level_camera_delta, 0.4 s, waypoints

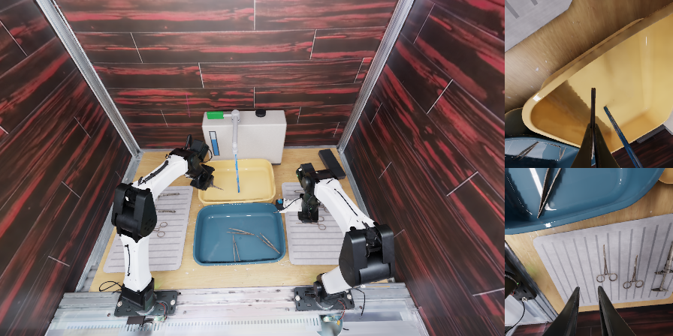R 195 763 378, 0 100 -1, 18 1 98, 24. L -186 785 549, 24 95 19, 41 -28 87, 4. Camera 894, 0 77 63, 100 0 0

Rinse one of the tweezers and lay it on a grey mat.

R500500500500500500500 L444490452497488505496
